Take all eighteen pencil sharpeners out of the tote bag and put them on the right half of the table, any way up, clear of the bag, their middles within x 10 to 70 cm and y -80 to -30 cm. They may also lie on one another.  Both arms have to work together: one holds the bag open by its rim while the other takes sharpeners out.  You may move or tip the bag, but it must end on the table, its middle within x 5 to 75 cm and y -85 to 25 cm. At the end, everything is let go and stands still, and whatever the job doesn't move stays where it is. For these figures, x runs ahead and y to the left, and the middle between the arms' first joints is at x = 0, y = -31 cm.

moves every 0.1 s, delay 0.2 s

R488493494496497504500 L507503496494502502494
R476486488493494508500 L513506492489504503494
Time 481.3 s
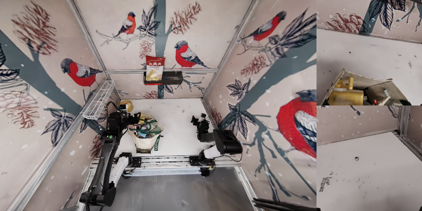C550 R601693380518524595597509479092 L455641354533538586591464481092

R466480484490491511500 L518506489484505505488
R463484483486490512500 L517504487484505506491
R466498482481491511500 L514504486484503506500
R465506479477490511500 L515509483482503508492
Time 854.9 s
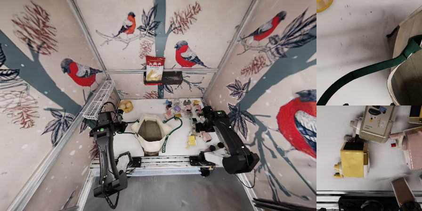C550 R588674331500600504600500502082 L435655338514579559598497482035

L497495504502498501500
L498497502
hold
hold
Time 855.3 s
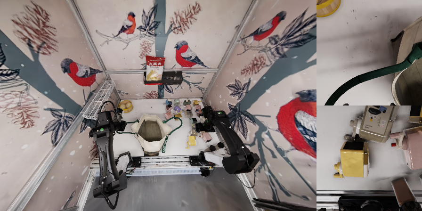C550 R588674331500600503600500502082 L434653339511578562599499484035

hold
hold
hold
hold
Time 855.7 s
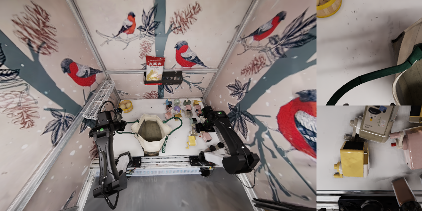C550 R588674331500600503600500502082 L434653340510578562599499485035

hold
hold
hold
hold
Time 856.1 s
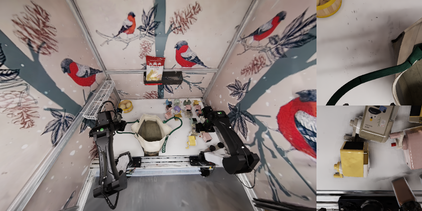C550 R588674331500600503600500502082 L434653340510578562599499485035

hold
hold
hold
hold
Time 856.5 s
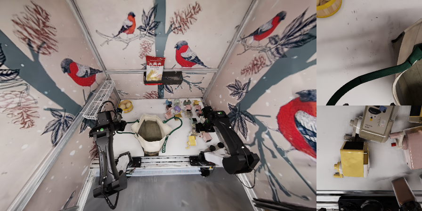C550 R588674331500600503600500502082 L434653340510578562599499485035

done
